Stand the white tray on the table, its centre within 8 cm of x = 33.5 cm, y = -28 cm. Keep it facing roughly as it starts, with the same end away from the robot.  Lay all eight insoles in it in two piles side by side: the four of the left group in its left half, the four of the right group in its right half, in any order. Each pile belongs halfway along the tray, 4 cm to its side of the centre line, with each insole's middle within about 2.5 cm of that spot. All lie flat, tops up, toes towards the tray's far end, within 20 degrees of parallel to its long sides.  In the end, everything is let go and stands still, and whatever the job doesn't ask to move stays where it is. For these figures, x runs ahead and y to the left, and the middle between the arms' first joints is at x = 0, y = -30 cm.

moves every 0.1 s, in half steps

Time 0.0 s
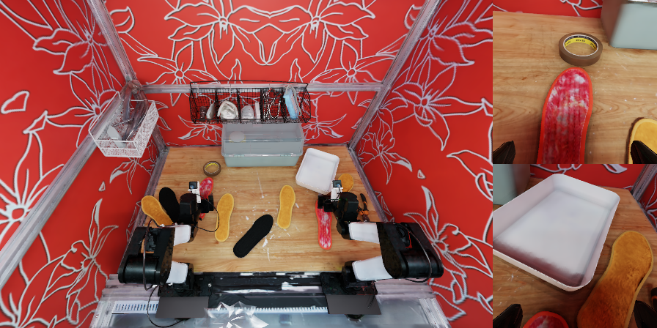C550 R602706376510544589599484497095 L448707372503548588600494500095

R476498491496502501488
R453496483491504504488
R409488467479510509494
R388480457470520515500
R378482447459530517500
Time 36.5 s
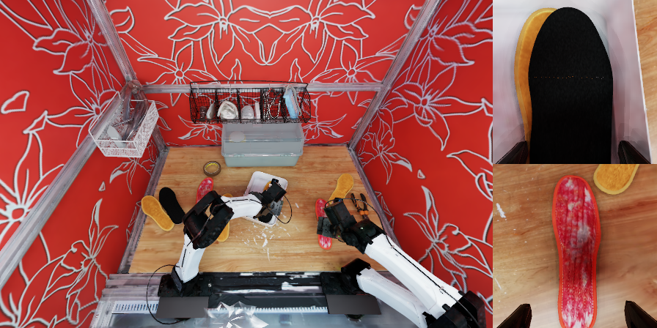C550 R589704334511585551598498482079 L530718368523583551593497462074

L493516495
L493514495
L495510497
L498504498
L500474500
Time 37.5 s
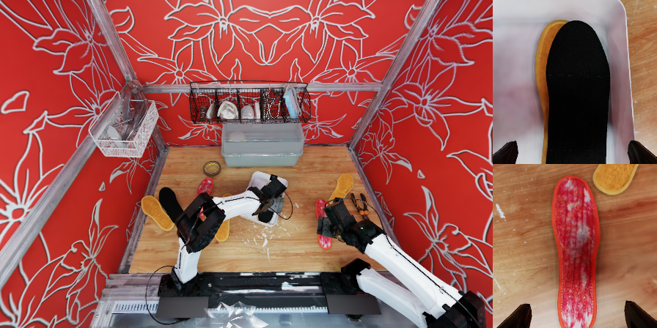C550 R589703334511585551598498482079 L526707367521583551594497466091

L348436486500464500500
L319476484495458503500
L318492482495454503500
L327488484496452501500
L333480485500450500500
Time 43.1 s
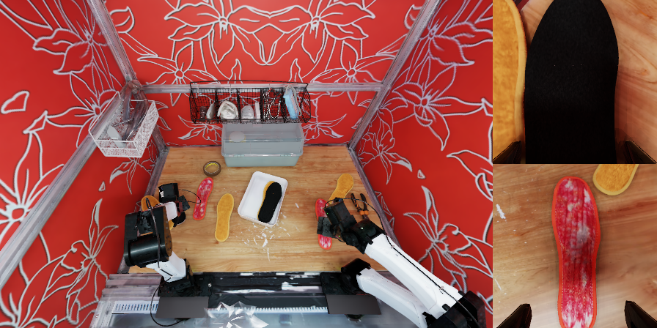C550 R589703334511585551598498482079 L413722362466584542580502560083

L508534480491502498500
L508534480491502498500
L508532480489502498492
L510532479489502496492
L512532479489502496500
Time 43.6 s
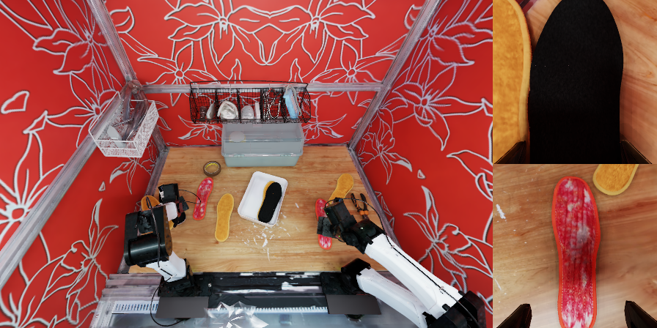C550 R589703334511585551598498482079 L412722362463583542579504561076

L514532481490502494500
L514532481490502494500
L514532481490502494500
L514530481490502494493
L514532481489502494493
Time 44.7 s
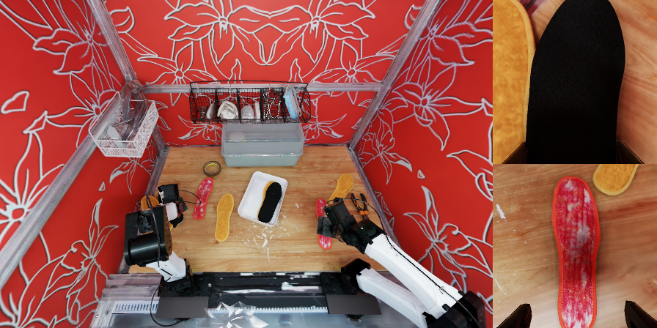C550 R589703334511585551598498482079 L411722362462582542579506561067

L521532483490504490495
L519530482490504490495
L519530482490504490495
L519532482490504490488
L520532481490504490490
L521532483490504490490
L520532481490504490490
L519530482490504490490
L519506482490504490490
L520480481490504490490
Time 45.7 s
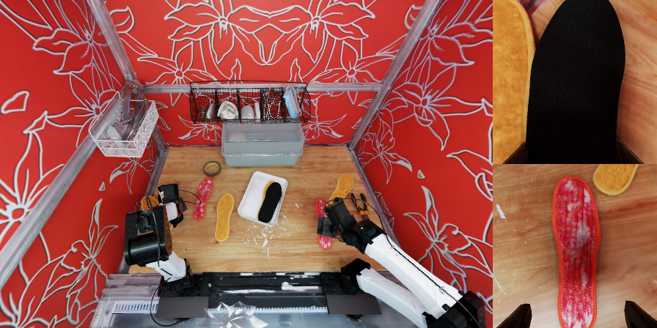C550 R589703334511585551598498482079 L411722361462583541579506561066

L520432481490506490490
L517386484492508491490
L533372499499514496490
L555386500499520496490
L603440494493530495490
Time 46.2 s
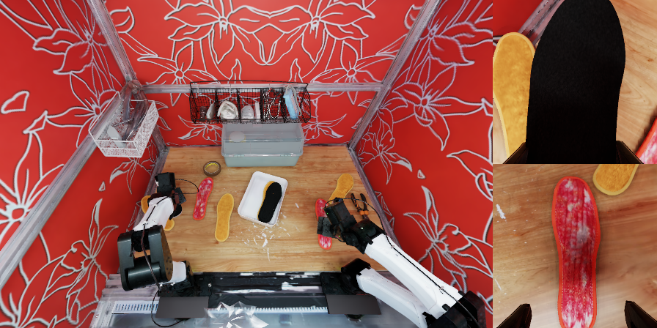C550 R589703334511585551598498482079 L417702363468583545584502555066

L638474497489536496490
L657490505493540497490
L652486512500538498490
L643480520505536497490
L643480526508536498490
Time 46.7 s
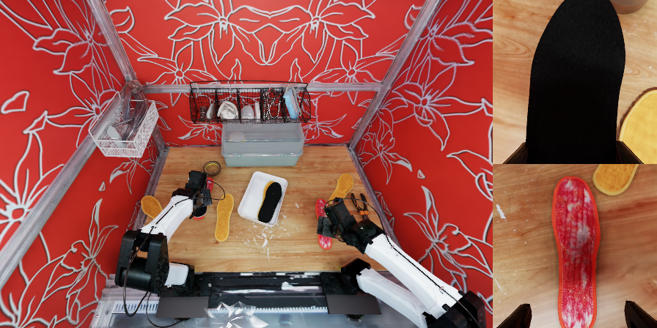C550 R589703334511585551598498482079 L451702364487587548597501524066

L646484530508538498490
L648486531510540498490
L649482535511540496490
L652480541513540495490
L658478541513538493490
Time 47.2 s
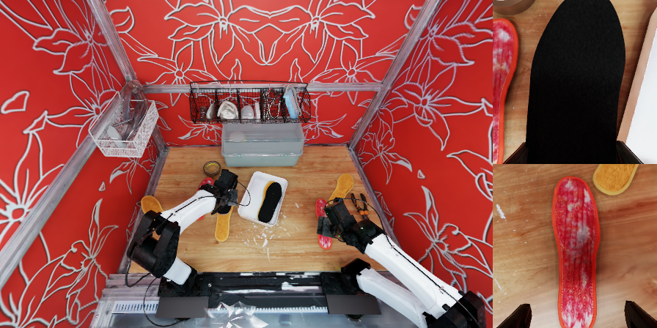C550 R589703334511585551598498482079 L481703368503586550600500493066

L664480538513540493490
L655480534511536494490
L646482532509532494490
L612482527507522494490
L586484520507516494490
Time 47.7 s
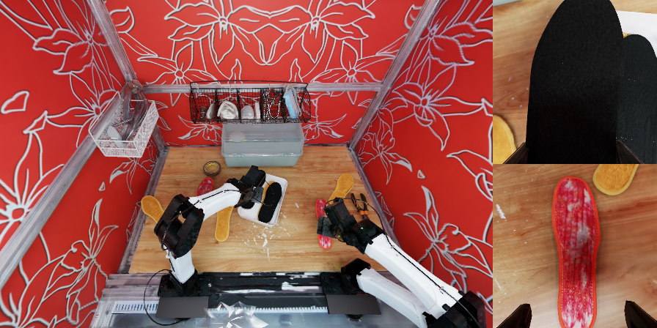C550 R589703334511585551598498482079 L509702373516585551596498472066

L547486510505510497490
L526486509505506497490
L518486506505504497490
L516486507505502497490
L516486507
L516486507
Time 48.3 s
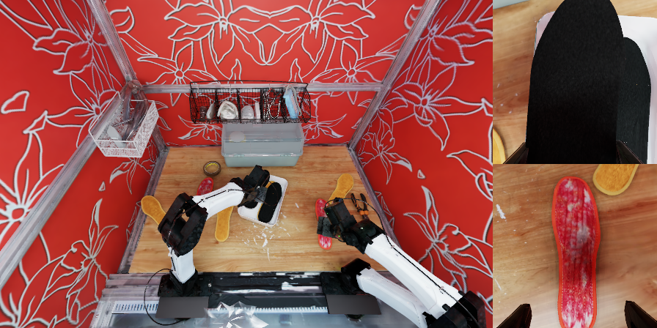C550 R589703334511585551598498482079 L512702373518584551595498470066

L514488507
L510490506
L505496505
hold
hold
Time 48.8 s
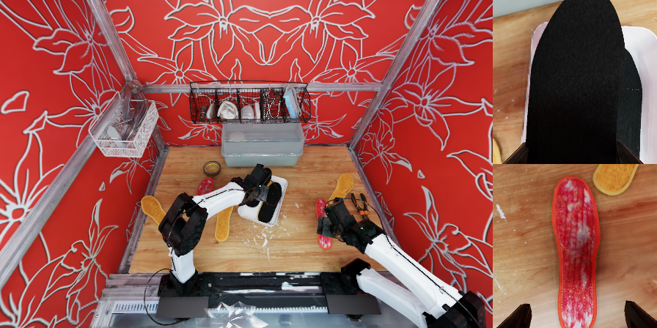C550 R589703334511585551598498482079 L514700374520583552595497469066

hold
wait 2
L494522493500492502490
L489544486498484502490
L486568481498482502490
L481588478497478503490
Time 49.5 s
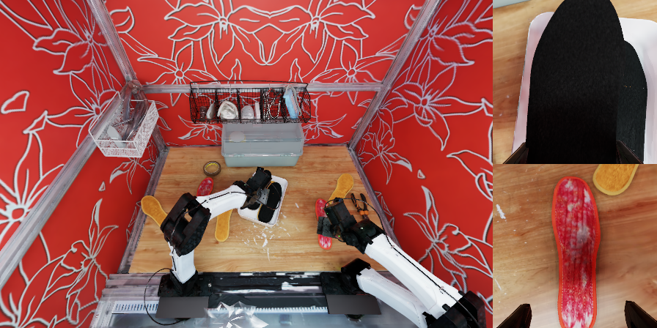C550 R589703334511585551598498482079 L514706372517583553596498473066

L477586489498482500490
L478574501500486498490
L479554507503490497490
L481542508503492497490
L481532508503494497490
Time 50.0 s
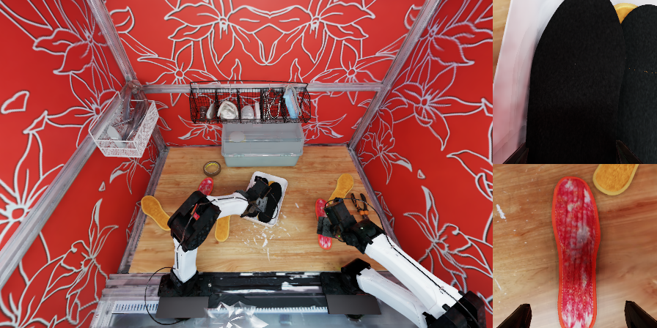C550 R589703334511585551598498482079 L513718371515583553597498476066

L479528507502494498490
L478522505500494500514
L482518500498494500508
L483516498
L481516496497496503500
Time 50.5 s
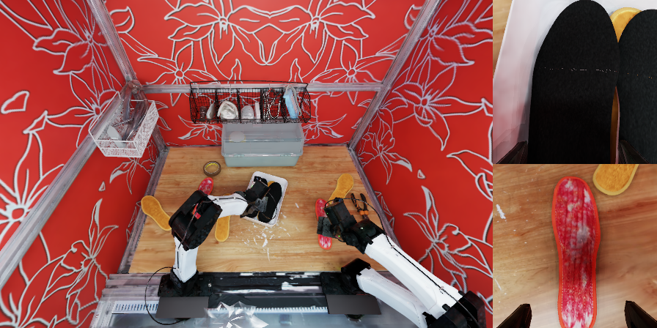C550 R589703334511585551598498482079 L513719372516582555597497477074

L480516494497496503500
L480516494497496503500
L482514494497496503500
L485512495497496503500
L486512493495498503500
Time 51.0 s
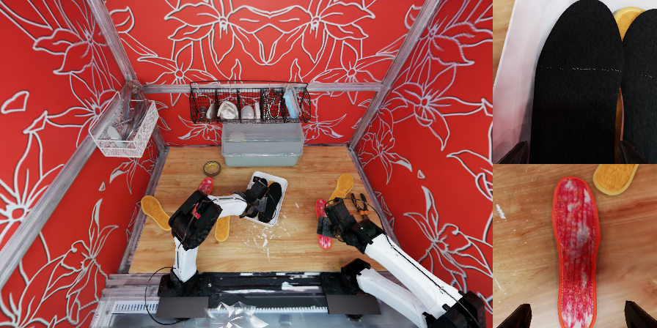C550 R589703334511585551598498482079 L511720372516582555597496478074

L486482493495498505500
L495444495
L494402493500498500509
L490364490502496498509
L457368462503494495505
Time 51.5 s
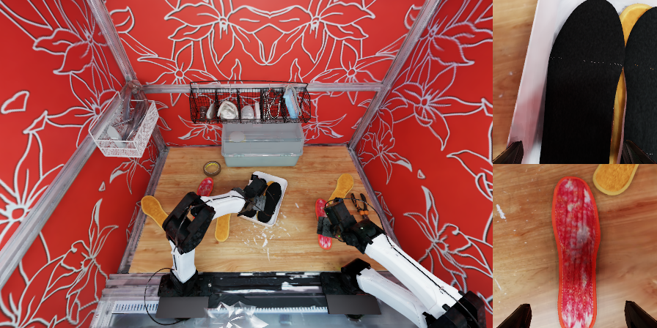C550 R589703334511585551598498482079 L508712370512585552598499479082

L422396433503490497500
L384446400498486500500
L369482385493484506500
L374494390493484504500
L384490400496486501500
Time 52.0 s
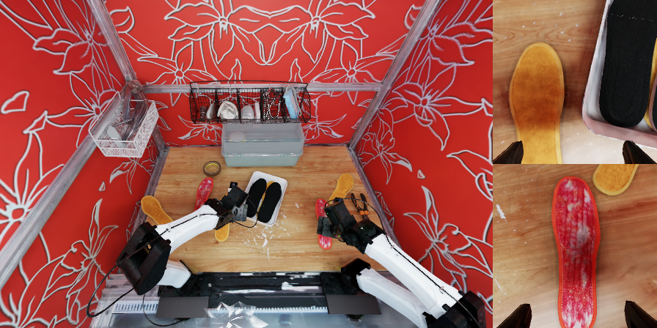C550 R589703334511585551598498482079 L485704350506586550599500488082

L412486425500490500500
L437488444500494500500
L469490470
L486494485
L499492494
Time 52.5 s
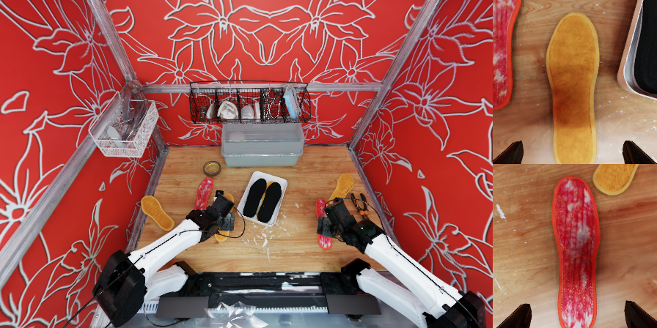C550 R589703334511585551598498482079 L474704341503587550600500492082

L502490498
L504488499
L504488499
L504488501
L504490501
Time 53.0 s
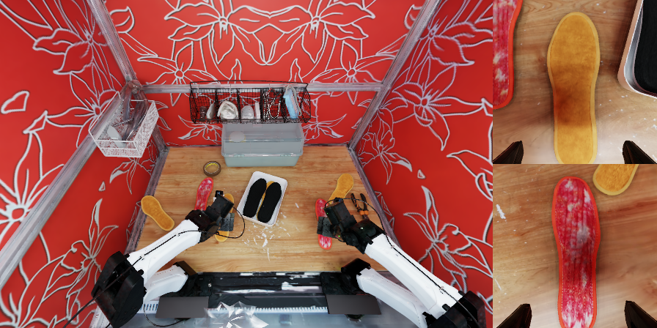C550 R589703334511585551598498482079 L474703341504587550600500492082

L504492501
L504494501
L502496502
L503496503
L503496503
L503496503
L503496503
L503496503
L503496503
L502496502
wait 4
L501522512
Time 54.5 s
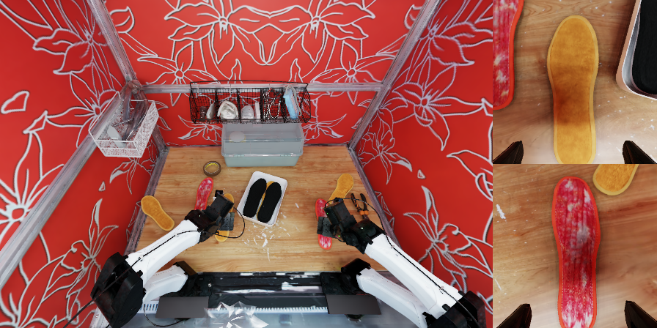C550 R589703334511585551598498482079 L474702341504586551600500492082

L501544522
L502572530
L500594531498500500500
L504588526
L509572523503502495500
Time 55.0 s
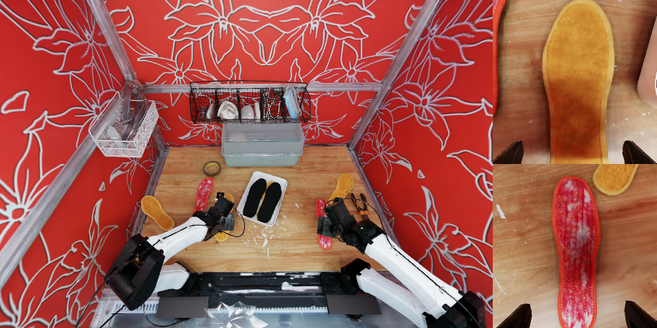C550 R589703334511585551598498482079 L473715346501587549600502494082

L510550518505504493500
L508542510505504495500
L505534503
L503534497
L501532494
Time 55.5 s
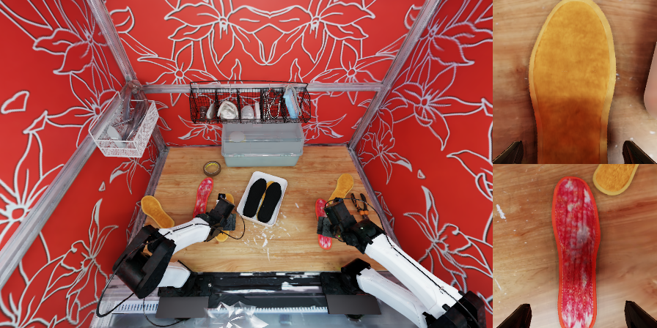C550 R589703334511585551598498482079 L475720349504585552600499494082

L498534490
L493534485
L492534481
L490534482
L490536482
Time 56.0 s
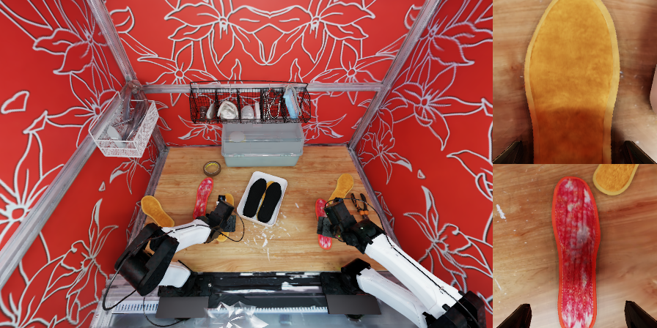C550 R589703334511585551598498482079 L475723348505584554600498493082

L490532482
L489534478492502502500
L488534474488502503500
L488534474488500503500
L488534474488500503500
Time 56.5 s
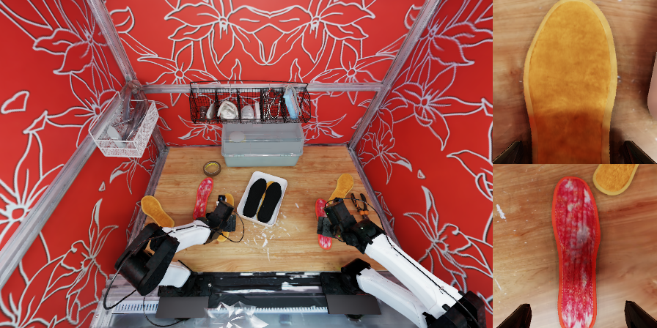C550 R589703334511585551598498482079 L475722349506583556600498493082

L488534474488500503490
L488534472487500505490
L490534472486502503494
L494532471486504503500
L494532471484504503500
L494532471484504503500
L494532471484502501493
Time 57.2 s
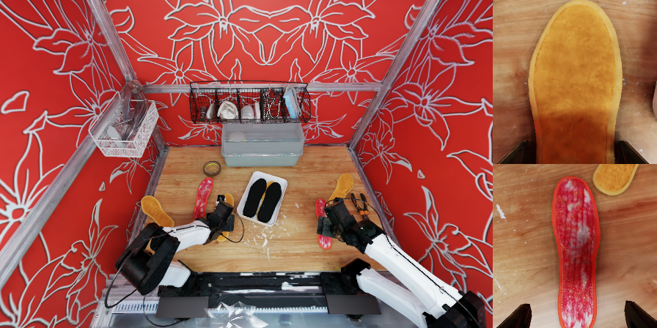C550 R589703334511585551598498482079 L474723350504582557600499494071

L494532471484502501493
L493532469484502501500
L493532469484502501500
L493532469484502503500
L493532469484502501500
L493532469484502501492
L493532469484502501492
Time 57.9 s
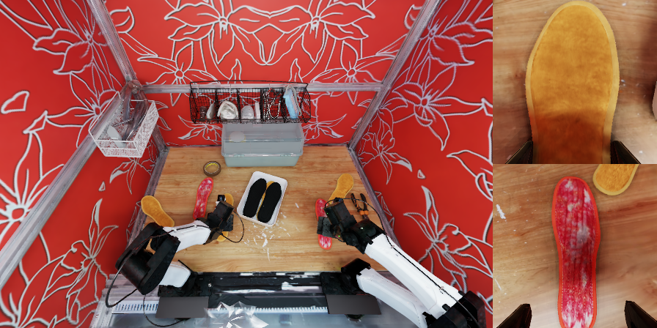C550 R589703334511585551598498482079 L474723350504582557600499494063

L493532469484502501495
L493532469484504501495
L493532469484502501500
L493532469484504501489
L493532469484504501490
L493532469484502501490
L493532469484502501490
L493532467484502501490
L493506469484502501490
L493480469484502501490
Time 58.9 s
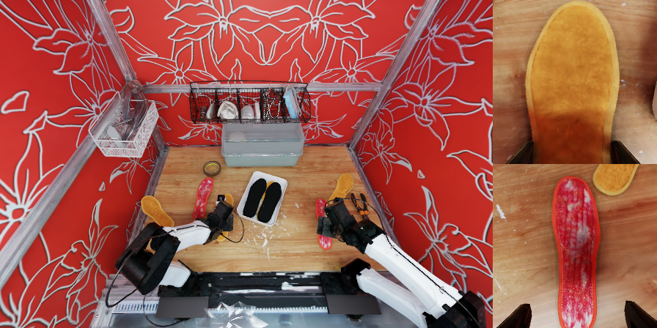C550 R589703334511585551598498482079 L474722349505583556600499494062

L496428470486504501490
L495382478490504502490
L518368508500506500490
L537380527502510500490
L569430546500516502490
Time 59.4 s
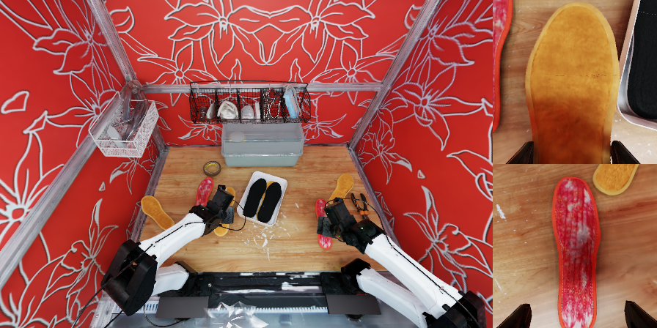C550 R589703334511585551598498482079 L478704350508585552599496490062

L602462564501522504490
L626478583506526501490
L638476597511526496490
L635464602518524490490
L635458604520522489490
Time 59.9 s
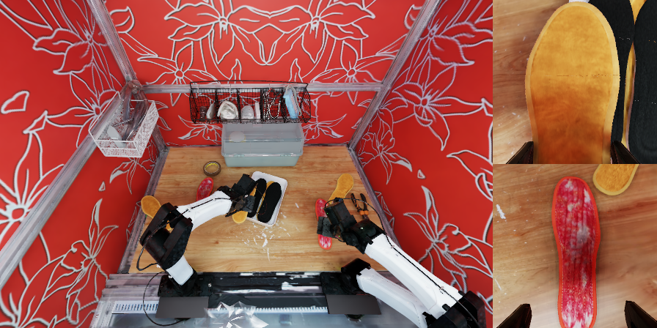C550 R589703334511585551598498482079 L500705364514588545597498475062

L608458583520516489490
L584462566519512492490
L550466540515508493490
L531466528513504495490
L521466522513502495490
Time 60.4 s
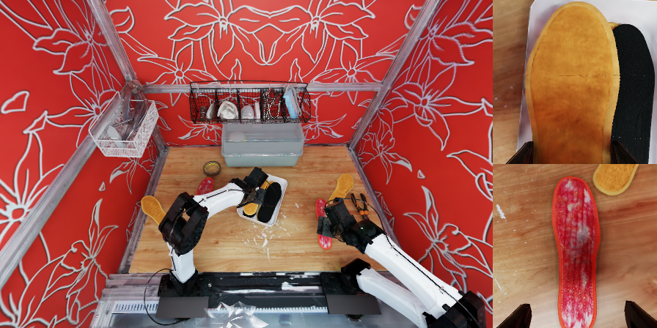C550 R589703334511585551598498482079 L511705371518587547595497469062

L519466520513502495490
L518466519513502495490
L518466519513502495490
L516470519511502496490
L510476516509500496490
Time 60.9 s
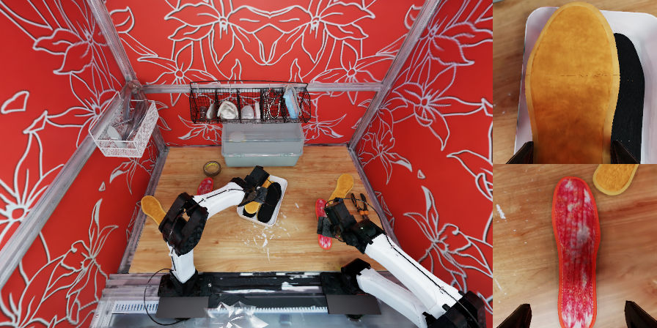C550 R589703334511585551598498482079 L513702373520585549594496467062

L503484512508498498490
L497492507
L497494503
L498496500
hold
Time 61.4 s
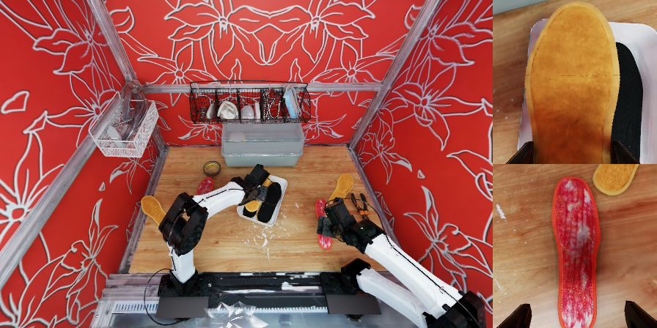C550 R589703334511585551598498482079 L513701374520584551595497468062

hold
hold
R503520512 L496512501
R505538522 L491526504
R507564531 L487552505
R506580538 L483576506
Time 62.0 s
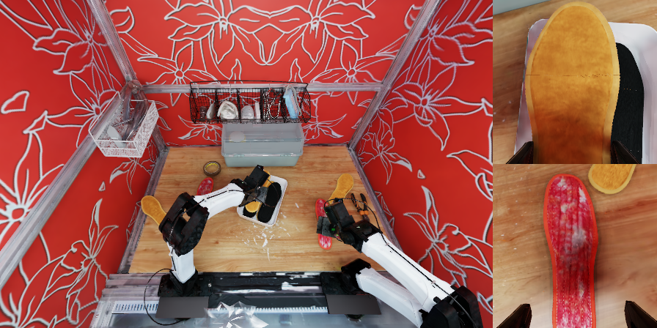C550 R591710336513586550598497479079 L513703374521583552595496468062

R500572537503496505500 L483584506
R492558539508494507500 L480588511
R486538532510494508500 L479578509
R485528526511494506500 L485566507
R489522517509496504500 L491550506
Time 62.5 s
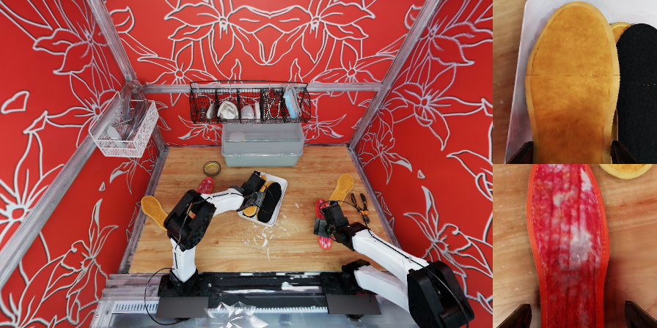C550 R592721340513586549598497479079 L511714375520582553595498468062

R492520512505496503500 L493544504
R495518505 L491538498494502499514
R496518501 L489536496492502500508
R497522495 L490534492492502500500
R498524492 L490536490490502502500
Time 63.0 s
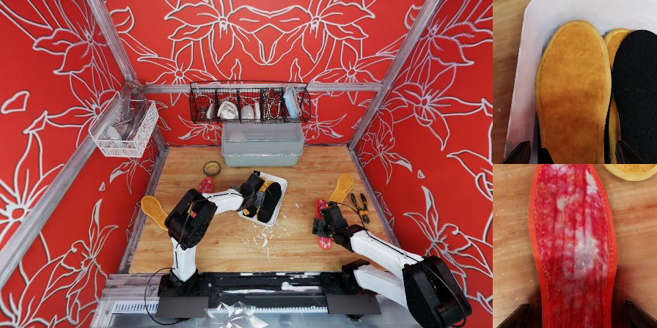C550 R591723342512584552598499480079 L511715377522581555595497468070

R501528485 L489514488490502502500
R502532479494496501500 L489488488490502502500
R503532475492496502494 L481452488490500502511
R502532471488498501494 L476412491492498502511
R500532469486498501490 L441402490496494499506
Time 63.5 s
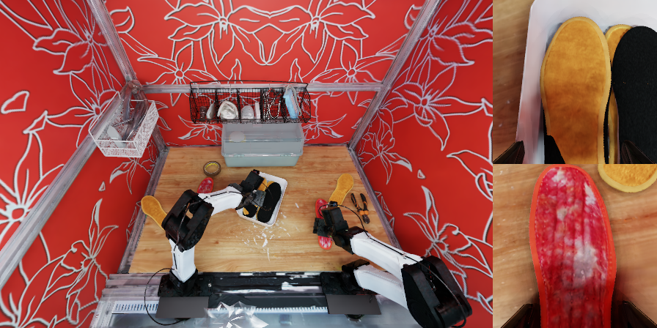C550 R592723343512582556598499480072 L509709376521583552595497468080

R498532470486496503493 L402416484498490500500
R500532469484498503489 L363464470493486504500
R499532467484498501492 L344504458487484507500
R497532468484496501489 L343522454483484508500
R499530467484496503492 L348520457487484505500
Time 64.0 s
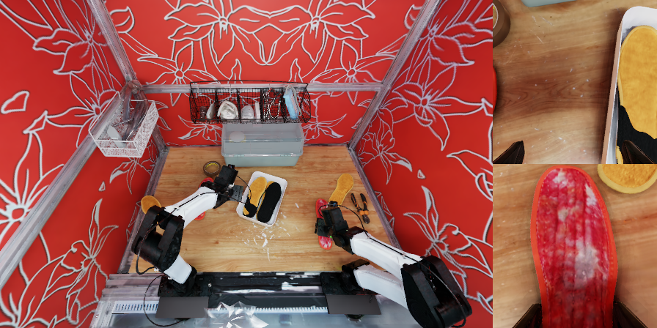C550 R592723343513581557598499479059 L480701374511583554598498482080

R500530469486498503487 L355510462490486502500
R499530467484496503487 L357508461492488502500
R497502468484496501488 L369508463492492502500
R497472468484496503490 L384510464492496500500
R496422470486498503490 L418510469492502500500
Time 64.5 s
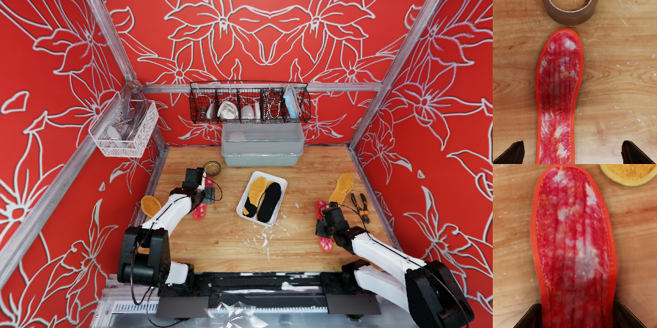C550 R591721341511584554598500481058 L450701369501584554600500497080

R496378482490502502490 L445510473493506497500
R464378506496506501490 L481510478493510497500
R437408514491508498490 L500508480495510495500
R401460525491514496490 L509506484495508495500
R387488543495526495490 L507506484495504495500
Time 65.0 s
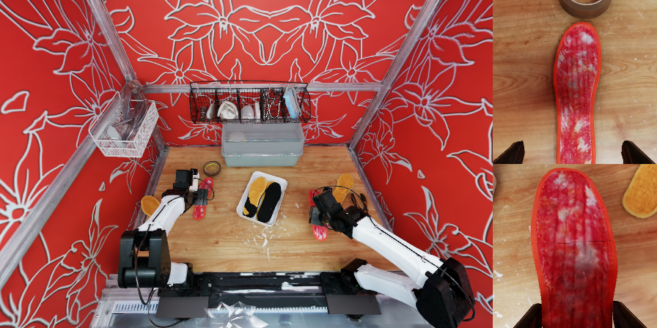C550 R577702345509586550599500483058 L445702368502585552600501494080

R374492562505532497490 L505506485495502497500
R367482576515536501490 L503504485495502497500
R363476585519538504490 L503504487
R362480583517536502490 L502502491
R371484575515532501490 L501504496
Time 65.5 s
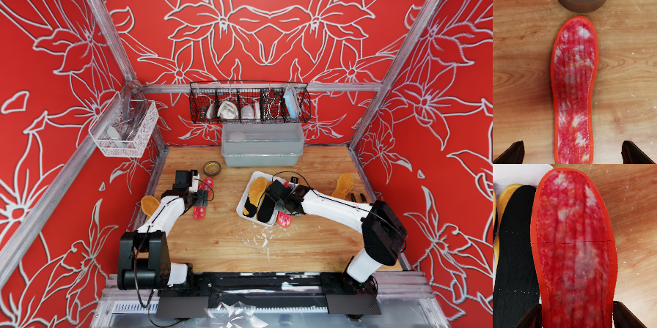C550 R545703360515586549595501469058 L445702366504586551600499493080

R379486567512528497490
R414488549511522496490
R444490533509516492490
R486492513506512490490
R506492507504508489490
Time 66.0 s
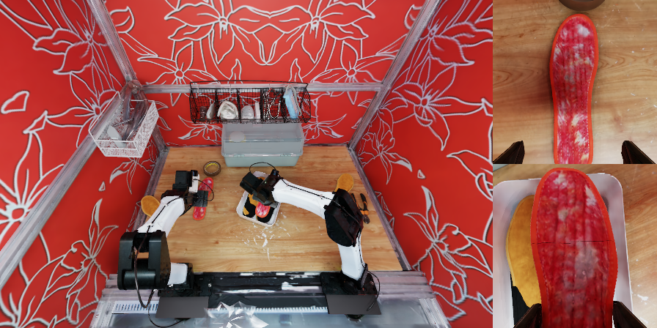C550 R527702368518584551592504460058 L445703366504586551600499493080

R513494501504506491490
R509494504504504491490
R508494507507504492490
R506492507507502492490
R505494505505502495490
